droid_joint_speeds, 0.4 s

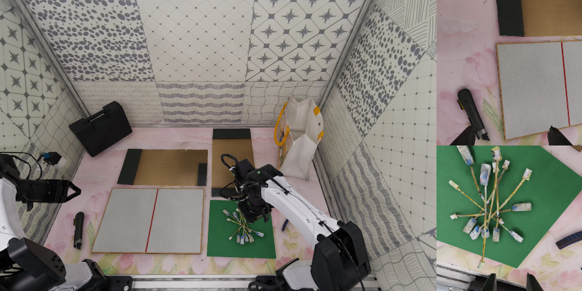R joints 30 79 63 -74 4 1, 196 -206 134, 1 -6 -100, 47 -88 6, 27. L joints 39 76 76 -79 27 40, 236 400 229, 42 -25 -87, -12 -97 22, 63. Camera -116 -79 896, 63 0 -77, 0 -100 0

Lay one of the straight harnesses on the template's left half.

[0.11, 0.08, 0.08, 0.00, -0.03, 0.04, 0.73, 0.00, 0.00, 0.00, 0.00, 0.00, 0.00, 0.34]
